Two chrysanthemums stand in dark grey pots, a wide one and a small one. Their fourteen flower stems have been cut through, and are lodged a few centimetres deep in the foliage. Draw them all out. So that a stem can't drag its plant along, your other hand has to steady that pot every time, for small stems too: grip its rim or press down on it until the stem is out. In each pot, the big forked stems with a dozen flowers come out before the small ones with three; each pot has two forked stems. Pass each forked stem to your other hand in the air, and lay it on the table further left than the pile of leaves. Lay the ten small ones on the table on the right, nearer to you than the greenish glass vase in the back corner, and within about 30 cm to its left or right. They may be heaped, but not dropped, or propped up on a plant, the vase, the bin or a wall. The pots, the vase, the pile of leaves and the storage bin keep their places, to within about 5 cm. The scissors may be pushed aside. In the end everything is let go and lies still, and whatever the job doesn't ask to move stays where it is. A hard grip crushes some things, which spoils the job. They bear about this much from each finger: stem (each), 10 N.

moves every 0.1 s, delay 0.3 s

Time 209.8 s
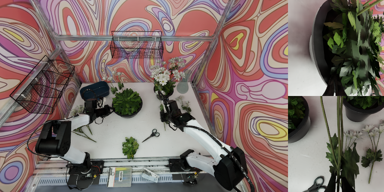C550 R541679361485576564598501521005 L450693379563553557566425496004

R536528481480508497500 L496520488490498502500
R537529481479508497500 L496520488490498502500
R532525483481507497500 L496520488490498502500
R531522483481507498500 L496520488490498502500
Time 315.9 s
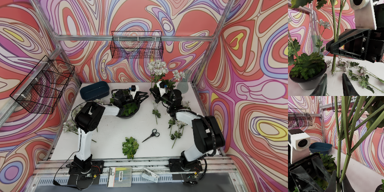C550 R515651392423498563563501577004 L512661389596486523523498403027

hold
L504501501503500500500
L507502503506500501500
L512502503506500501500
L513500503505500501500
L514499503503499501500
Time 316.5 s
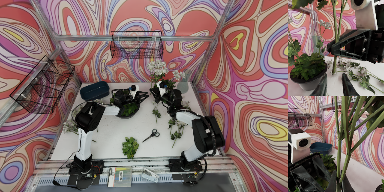C550 R515651392423498563563501577004 L513661389596486523523499403027

L513499503
L509501503
L508502503
L507502504
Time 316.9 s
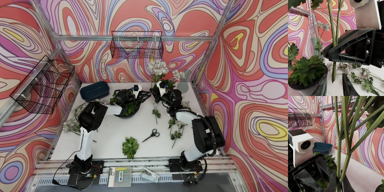C550 R515651392423498563563501577004 L518659390596484522523503403027

L508502504
L506502503
L506502502500500501488
L505502502500500501488
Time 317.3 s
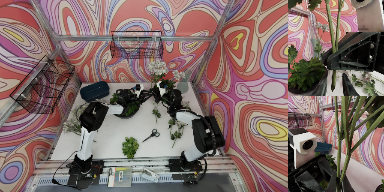C550 R515651392423498563563501577004 L520659391596484523523504403027

L504502502500500501493
L502502501
L501502500
L501503500
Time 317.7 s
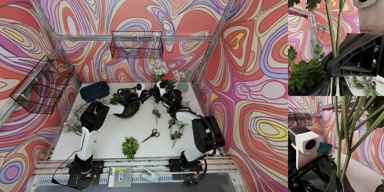C550 R515651392423498563563501577004 L522658392596484522523504403016

L501503500
L501503500
L500502500
hold
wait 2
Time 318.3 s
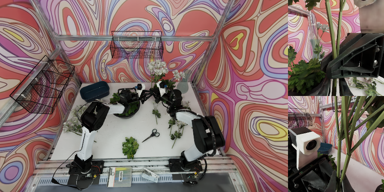C550 R515651392423498563563501577004 L522659392596485523523504403016

L500500500500500500490
L500500500500500500490
hold
hold
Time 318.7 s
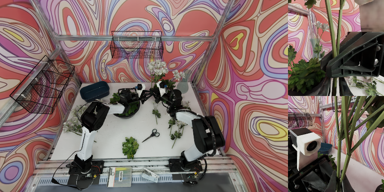C550 R515651392423498563563501577004 L522659392596485523523504403013

hold
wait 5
L500500499500500500518
L500500499500500500518
L500500499500500500505
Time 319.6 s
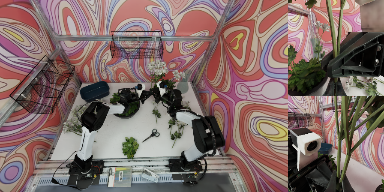C550 R515651392423498563563501577004 L522659392596485523524504403003

L500500499500500500495
hold
hold
hold
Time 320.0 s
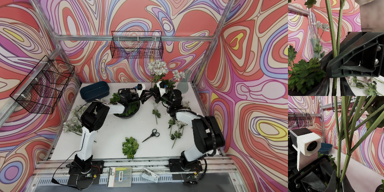C550 R515650392423498563563501577004 L522659392596485523524504403017

hold
L500500500500500500490
L500500500500500500490
hold
hold
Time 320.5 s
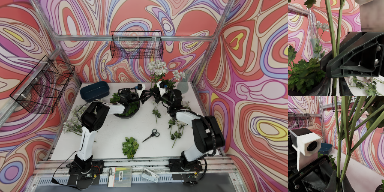C550 R515650392423498563563501577004 L522659392596485523524504403013

hold
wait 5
R500500500500500500520
R500501500500500500520
R500501500500500500511
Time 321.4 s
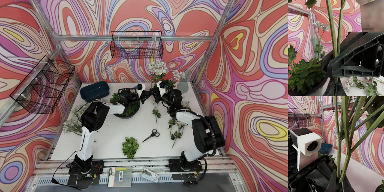C550 R515650392423498563563501578004 L522659392596485523524504403003

hold
R500502500
R500502500
R506503495
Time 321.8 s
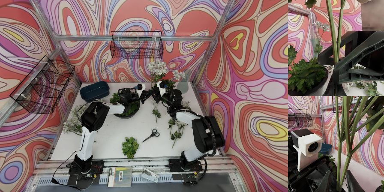C550 R515650392422498563563501578023 L522659392596485523524504403003

R512503490
R516503485 L485501496499499501500
R519503481 L471503492499498501500
R513503484 L471500493
R509506487 L472481493499492501500
R507508489 L474467492498487503500
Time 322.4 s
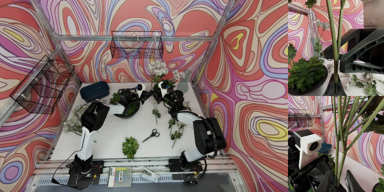C550 R519650390423497564564501577023 L521662391596488523524501403003

R508510492498501500500 L474465487495482505500
R509508494 L475469491493479506500
R511508498499504500500 L478484492489477507500
R513509502499506501500 L478498492485476509500
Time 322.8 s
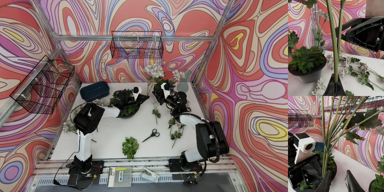C550 R522650388423497564564500577023 L513663386595495530529496405003

R514511505498508501500 L474507492483475509500
R514512508498510501500 L471508491484474509500
R515515511498512501500 L467510489484474508500
R516518513497512501500 L465512487484473507500
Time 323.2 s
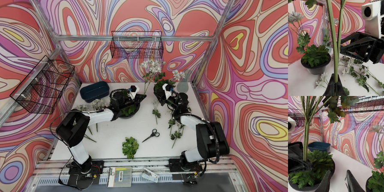C550 R525651388425497566566500575023 L507655380587506549549490414003

R517521515496513501500 L462515485485473506500
R518521515496513502500 L461517484485472506500
R518521514497513502500 L459518484486472506500
R518520514497513502500 L458517483487471505500
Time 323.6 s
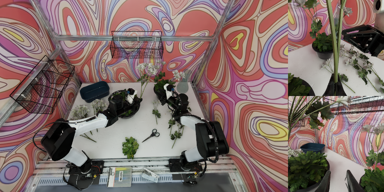C550 R528652391431495572572499569023 L501657374575519563566484426003

R519519514497513502500 L456517482487471505500
R519518513497513502500 L456518481487470505500
R520519512497513502500 L454518481488470505500
R520520512497513502500 L453520480488469505500
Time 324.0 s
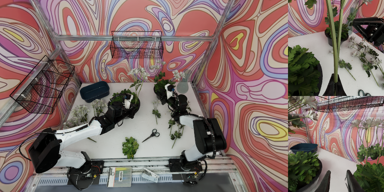C550 R532656396440495580580501560023 L491663365556535576583481448003

R520520511497513502500 L451522479488469506500
R520519511497513502500 L450523478489468506500
R520519511497513502500 L449522477489468506500
R521519511497513502500 L448519476491468505500
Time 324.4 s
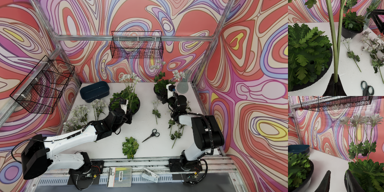C550 R536658399448495585585502553023 L483667358538545581592480468003

R521519511497513502500 L448515476492467505500
R521518511497513502500 L450511477494467504500
R516514507498510502500 L461502486498474502500
R516513507498510502500 L460506485498475504500
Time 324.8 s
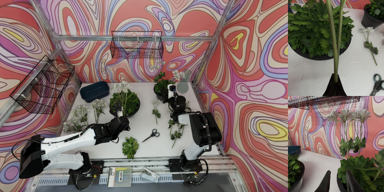C550 R540661403457495590590503543023 L472677349514559580599485493003

R517512508499510502500 L458508482497474505500
R514511507499509501500 L467504486499479504500
R515512508499509502500 L464505484499477505500
R516510509499510502500 L460506481499475505500
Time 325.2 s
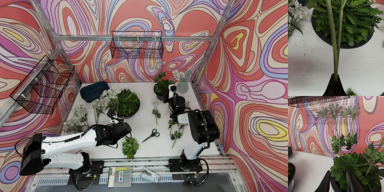C550 R544664406466496594594504534023 L462682341493566575598489519003

R514508507500508502500 L467502486501480505500
R515508508500509502500 L464504484500478505500
R517508509500510502500 L462506481499477505500
R514507508500509502500 L468504484499481506500
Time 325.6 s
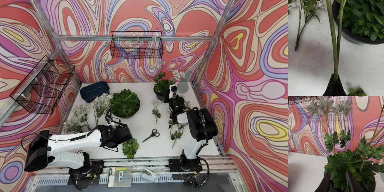C550 R547667408472496596596505528023 L457686336480570569593492535003

R515508509500510502500 L467510481495481504500
R516509509500510502500 L464515478492480503500
R514508507500508502500 L467513481493484504500
R515509507500509502508 L472518485490489502500
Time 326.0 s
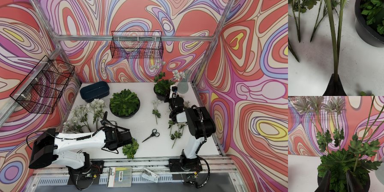C550 R550669410480496598598506521023 L450690331467572561584493553003

R516509508500510502508 L477521490488492499500
R517510510500511502505 L481526493485494495500
R517511509500511502500 L488525495485498493500
R515509507500509502500 L493522496487500494500
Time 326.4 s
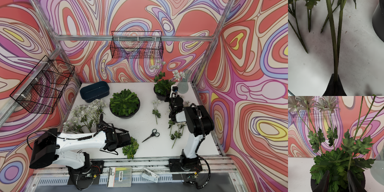C550 R553671412486496599599506515029 L445696326463578551578496563003

R512507504500507502500 L495515497490502496500
R509505502500505502500 L495512497492502498500
R507504501500504502500 L493510497493502499500
R506505500500503501500 L491510496494501500500
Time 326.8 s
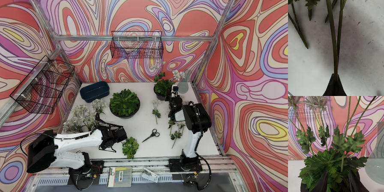C550 R556673415494495600600507506031 L443704325470588537574497567003

R505505500 L491511496494501500500
R504506500 L492510496494500499500
R504505500 L493508496494500499500
R503504500 L493507496496500500500
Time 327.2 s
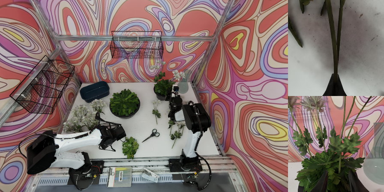C550 R557673415496494600600508505031 L444707326474590534575497566003

R502502500 L492507495497500502500
L490505495498499503500
L489503496498499503500
L489502495498499504500
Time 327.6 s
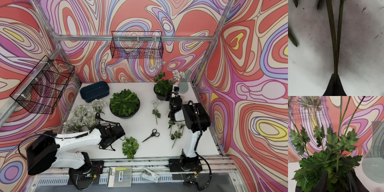C550 R558674416498495600600508503031 L444710326478592531576496565003

L489502495498499504500
L488501495498498504500
L488501495498498504500
L489501496498498504500
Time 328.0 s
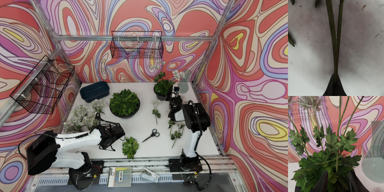C550 R558674416498495600600508503031 L445710326478592532576496565003

L490500496498499504500
L492500497498499503500
L494500498
L497499499
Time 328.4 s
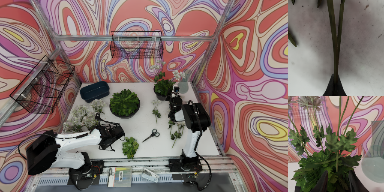C550 R558674416498495600600508503031 L444710325477592531576497565003

hold
hold
hold
hold
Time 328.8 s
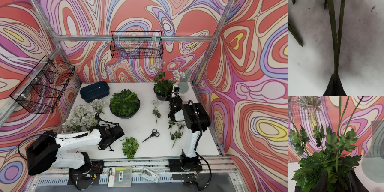C550 R558674416498495600600508503031 L442711324474592529575500566003

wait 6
L501500501501500500520
L501500501501500500520
L501500501501500500512
hold
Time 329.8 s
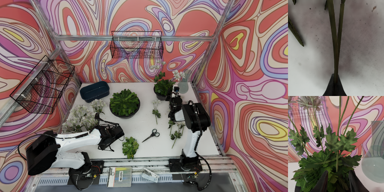C550 R558674416498495600600508503031 L441710324474592529575501566008

hold
hold
L503485499
L505470496
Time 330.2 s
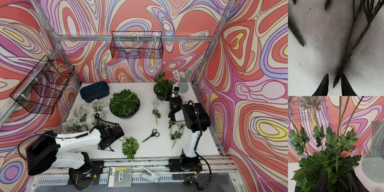C550 R558674416498495600600508503031 L441710324474592529575501566023

L506462495
L506465497501500500500
L503472498499501503500
L511480507500503503484
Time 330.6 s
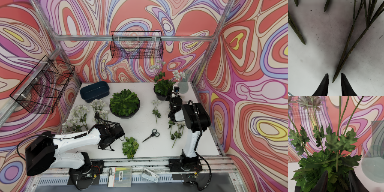C550 R558674416498495600600508503031 L444706324476592530575498566023

L522484517502505502484
L524490520502506501492
L528492524503508500500
L532493528504509499500
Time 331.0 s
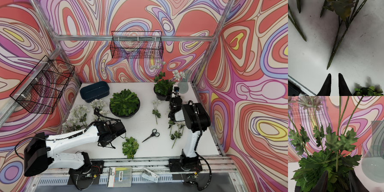C550 R558674416498495600600508503031 L449696327478592532576496565005

L533493529505509498500
L535494531506509497500
L535493533506509497500
L533493532506508497500
